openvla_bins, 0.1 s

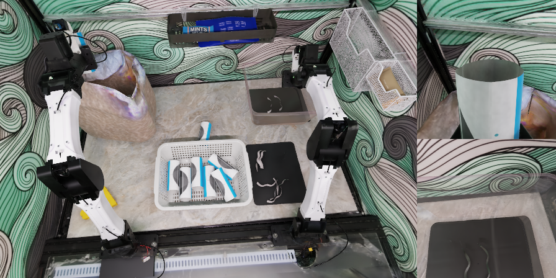R 342 -244 974, 3 -16 99, 100 1 -3, 52. L -419 -286 771, -22 -60 77, 97 -23 10, 40. Camera 919, -2 -49 -87

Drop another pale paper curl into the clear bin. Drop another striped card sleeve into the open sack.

128 128 128 128 128 128 143 128 128 128 128 128 128 107
